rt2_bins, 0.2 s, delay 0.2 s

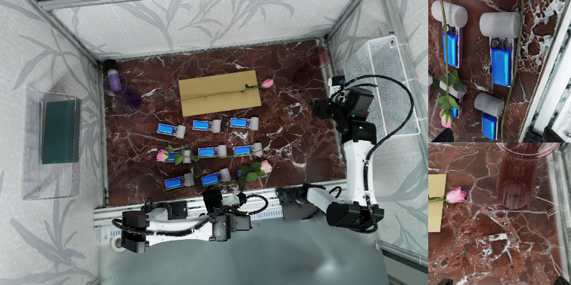R 359 -369 243, 65 1 -76, 1 -100 -1, 80. L 52 82 153, 45 4 -89, -87 -17 -46, 72. Camera 108 72 1103, 16 -2 -99, -11 -99 0

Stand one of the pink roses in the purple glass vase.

0 128 128 128 128 128 128 41 128 128 128 128 129 127 61
